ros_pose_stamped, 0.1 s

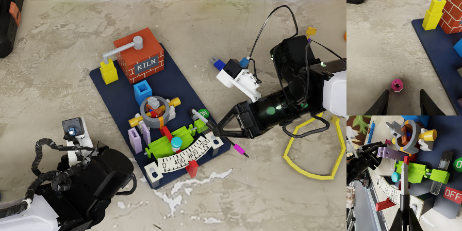R 291 -95 101, -7 78 -62, 49 -51 -71, 11. L 284 170 37, 81 16 -56, 22 -97 4, 43. Camera 11 17 709, 46 -3 -89, -3 -100 2
right_pose: {position: {x: 0.2914, y: -0.0945, z: 0.1014}, orientation: {x: -0.865, y: -0.246, z: -0.080, w: 0.431}}
right_gripper: {position: 0.0114}
left_pose: {position: {x: 0.2842, y: 0.1702, z: 0.0365}, orientation: {x: -0.876, y: -0.108, z: -0.469, w: 0.033}}
left_gripper: {position: 0.0432}

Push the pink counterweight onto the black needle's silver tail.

right_pose: {position: {x: 0.2913, y: -0.0945, z: 0.1015}, orientation: {x: -0.865, y: -0.245, z: -0.079, w: 0.432}}
right_gripper: {position: 0.0000}
left_pose: {position: {x: 0.2925, y: 0.1729, z: 0.0216}, orientation: {x: -0.882, y: -0.097, z: -0.460, w: 0.029}}
left_gripper: {position: 0.0442}
